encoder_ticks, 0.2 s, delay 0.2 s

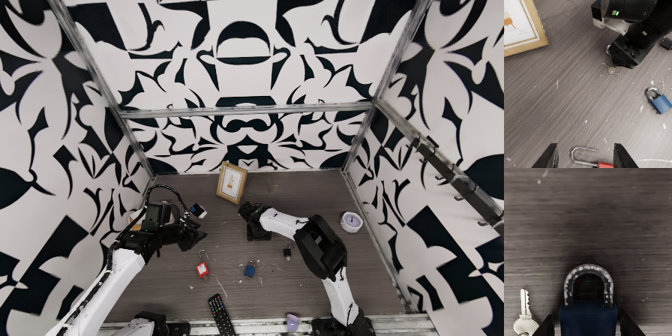R joints 40 123 86 -46 8 40, 343 -43 15, 20 -1 -98, 0 -100 1, 51. L joints -10 65 54 -39 26 31, 281 177 201, 44 -54 -71, -77 -64 1, 45. Camera -62 -17 877, 70 0 -72, -2 -100 -2
2503,3444,3031,1524,2135,2498,51,1934,2792,2658,1599,2345,2398,45

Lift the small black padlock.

2503,3419,3069,1461,2135,2496,51,1934,2792,2658,1598,2344,2398,46
